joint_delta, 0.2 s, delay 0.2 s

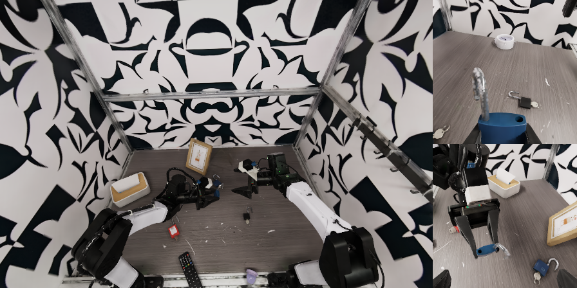R joints 9 84 64 -25 -62 -42, 326 -97 258, 18 93 -33, 98 -19 2, 95. L joints -28 96 45 28 47 14, 308 -8 165, 18 -94 -28, -98 -21 7, 37. Camera -62 -17 877, 70 0 -72, -2 -100 -2

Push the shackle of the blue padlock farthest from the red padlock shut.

R523540554431454452500 L533519483670625442463
